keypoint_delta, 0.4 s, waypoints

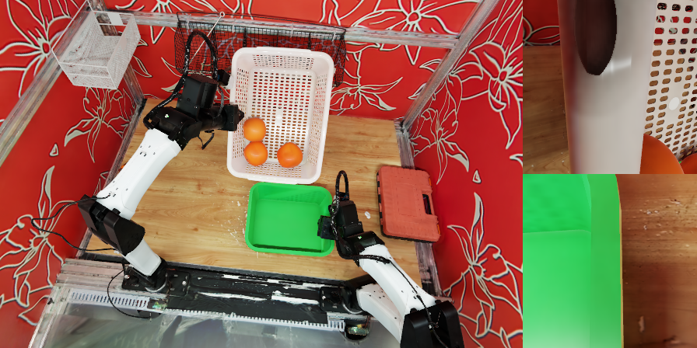R 245 915 359, -8 82 56, 98 16 -8, 58. L -50 626 569, 54 57 62, 84 -36 -41, 9. Camera 971, 2 86 51, 100 -2 0

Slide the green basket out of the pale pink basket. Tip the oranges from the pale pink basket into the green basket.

R500493503491492507499498507 L500500500493504503508497496
